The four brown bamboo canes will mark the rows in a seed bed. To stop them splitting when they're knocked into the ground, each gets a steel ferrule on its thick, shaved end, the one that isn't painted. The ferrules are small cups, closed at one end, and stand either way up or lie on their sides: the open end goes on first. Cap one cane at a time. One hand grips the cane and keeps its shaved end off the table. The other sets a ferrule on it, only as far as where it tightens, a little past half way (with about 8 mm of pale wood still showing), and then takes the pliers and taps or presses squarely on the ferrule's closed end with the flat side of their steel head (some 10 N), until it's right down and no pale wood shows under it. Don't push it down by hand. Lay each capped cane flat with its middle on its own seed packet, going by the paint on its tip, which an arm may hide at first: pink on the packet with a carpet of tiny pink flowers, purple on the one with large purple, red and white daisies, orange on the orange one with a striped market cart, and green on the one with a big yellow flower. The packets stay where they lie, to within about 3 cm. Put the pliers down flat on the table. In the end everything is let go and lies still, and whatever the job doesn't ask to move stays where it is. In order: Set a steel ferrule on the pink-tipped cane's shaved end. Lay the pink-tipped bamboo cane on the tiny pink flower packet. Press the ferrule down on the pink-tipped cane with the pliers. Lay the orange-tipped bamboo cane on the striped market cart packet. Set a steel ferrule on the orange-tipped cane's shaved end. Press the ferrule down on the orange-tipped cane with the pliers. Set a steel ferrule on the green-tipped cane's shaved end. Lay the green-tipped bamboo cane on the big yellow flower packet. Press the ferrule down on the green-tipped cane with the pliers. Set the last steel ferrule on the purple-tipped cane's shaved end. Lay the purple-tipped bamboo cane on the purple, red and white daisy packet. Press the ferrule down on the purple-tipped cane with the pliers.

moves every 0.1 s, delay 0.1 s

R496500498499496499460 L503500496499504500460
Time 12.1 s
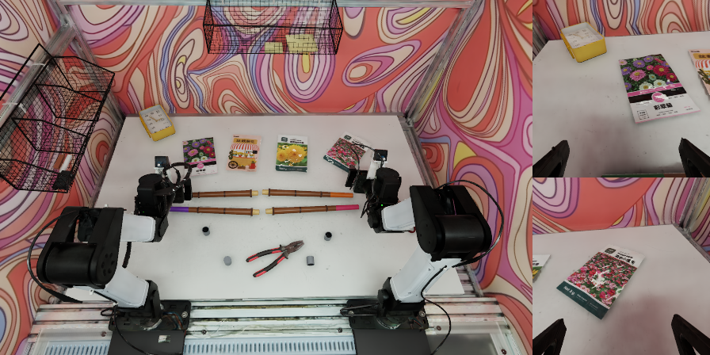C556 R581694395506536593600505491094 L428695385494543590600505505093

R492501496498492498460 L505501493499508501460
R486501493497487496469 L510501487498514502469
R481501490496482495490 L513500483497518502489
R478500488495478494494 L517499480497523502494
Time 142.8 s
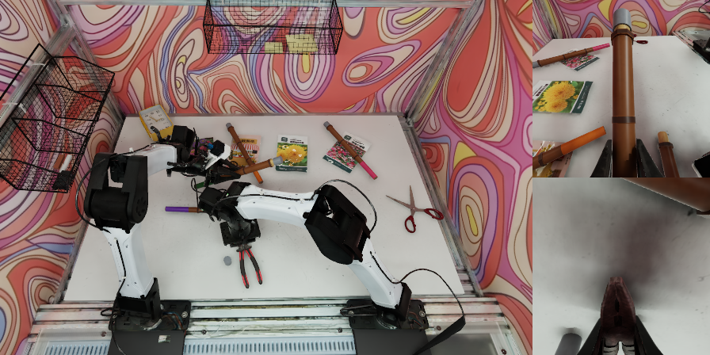C556 R483711335501600499597500524025 L483685379595530501501500400018

R514448504501499509490
R523449507501499515490
R528453509501498520490
R529461510501497524490
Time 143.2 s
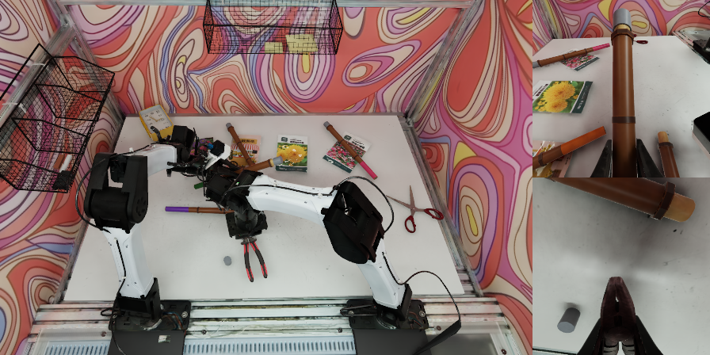C556 R491701338494600498598506521025 L483685379595530501501500400018

R524467511502496527490
R519468513503494530490
R516467514504494532490
R514465516504493533490
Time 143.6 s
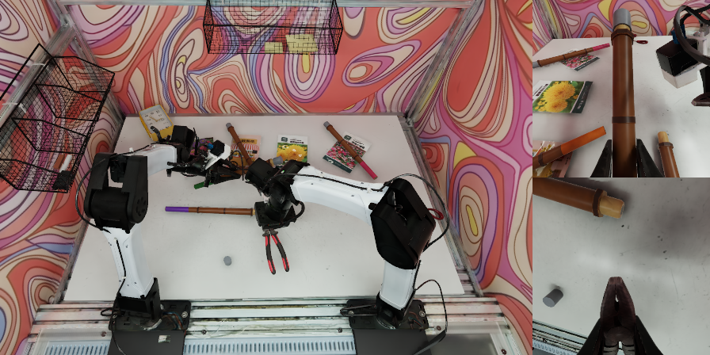C556 R504696341475597496595525518025 L483685379595530501501500400018

R513463518505493533490
R510461519505492533490
R509460521506491533490
R505458522506491532490
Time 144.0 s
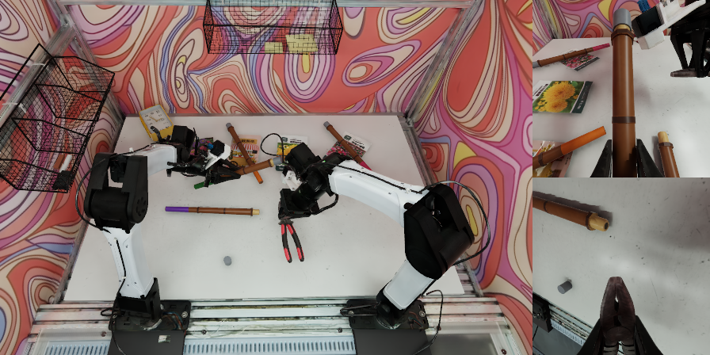C556 R513690348453588495587547516025 L483685379595530501501500400018

R504457523507491532490
R501455524507491531490
R498452527507491530490
R494451530507491529490
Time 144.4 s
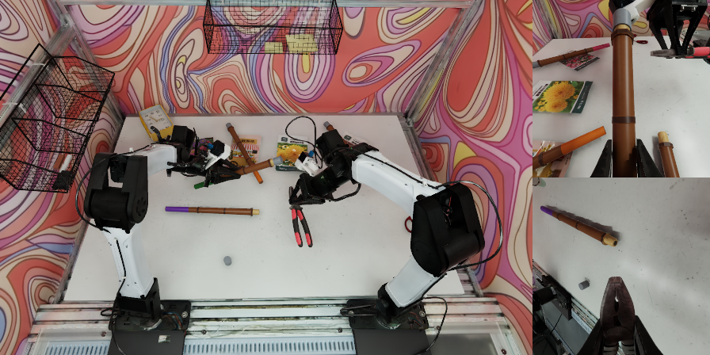C556 R519683357435576496574565517025 L483685379595530501501500400018

R493453531506492528490
R494456528504492527490
R495455527503493526490
R489460523503493524490
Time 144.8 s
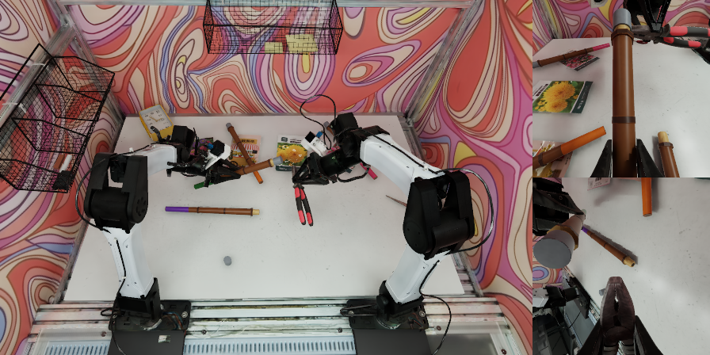C556 R520675370422562496560577519025 L483685379595530501501500400018

R484465516504494522490
R482470510503494519490
R483473506503495516490
R483475505504496514490
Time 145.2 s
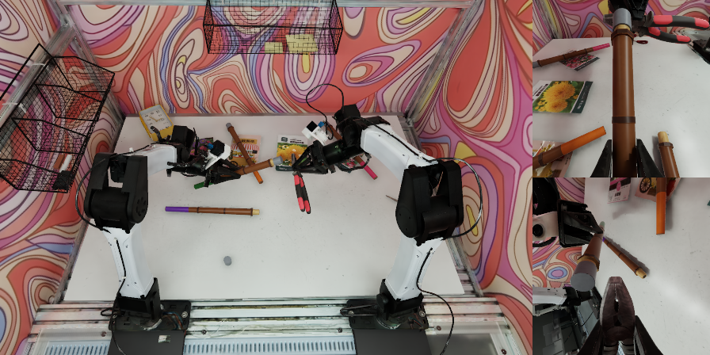C556 R518672375416553494551584519025 L483685379595530501501500400018

R483478502504496512490
R481480500504496511490
R480482500504496510490
R481484500503497510490
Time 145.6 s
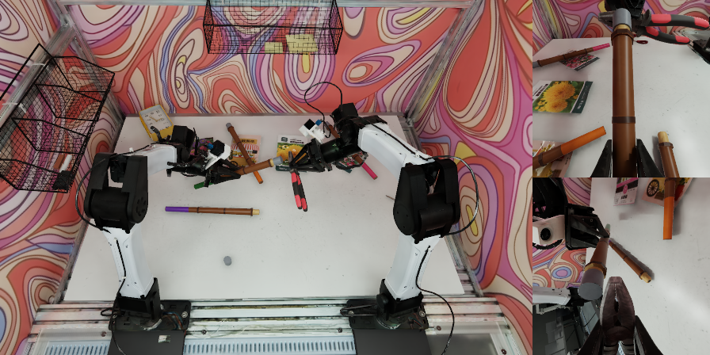C556 R516671376415552494549584521025 L483685379595530501501500400018

R482485500503497510490
R486486499502497509490
R488486498502497509490
R490486497501497509490
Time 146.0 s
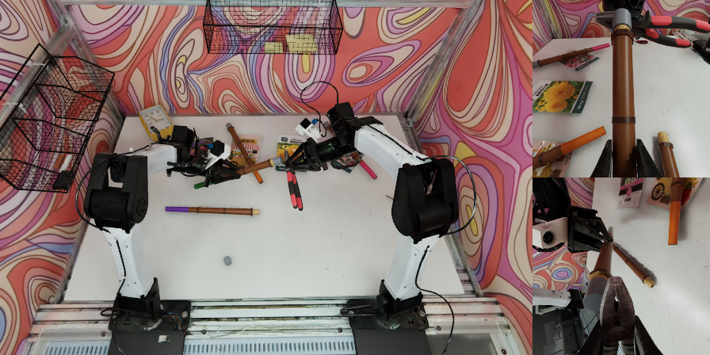C556 R514671377414551495549585522025 L483685379595530501501500400018

R490485497502497509490
R491485496502497509490
R491485496502497509490
R492485496502497508490
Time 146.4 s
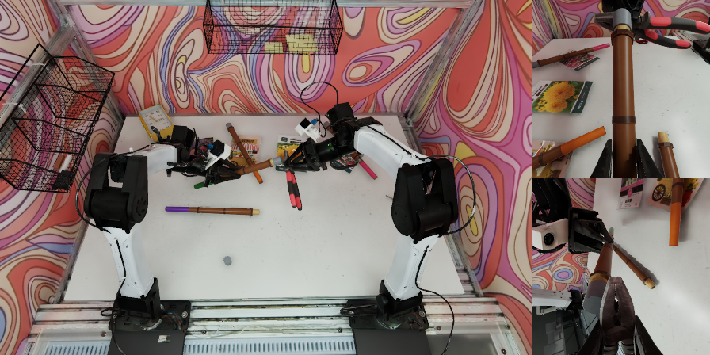C556 R513671377413549494547586522025 L483685379595530501501500400018

R494486497502497506490
R496489497501498504490
R498491498
R500493499
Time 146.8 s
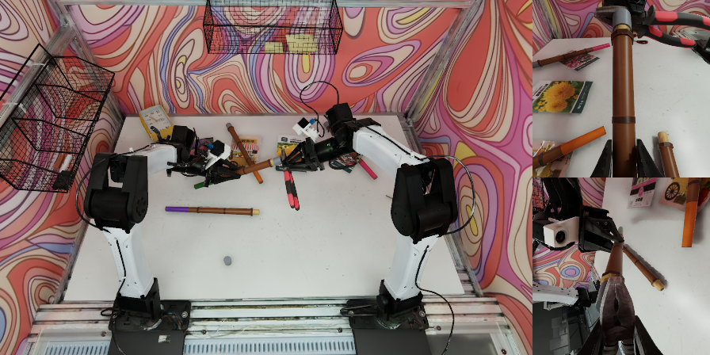C556 R511669376411544492542588522025 L483685379595530501501500400018

R500494500
R500495500
R501495501
R501496501
R501496501
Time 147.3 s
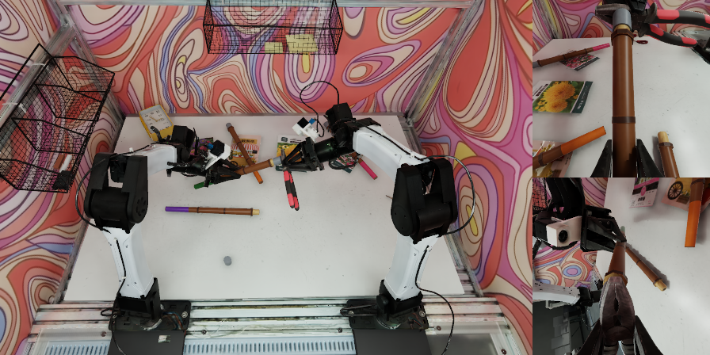C556 R511668376411544492541588522025 L483685379595530501501500400018

R501497500
hold
hold
hold
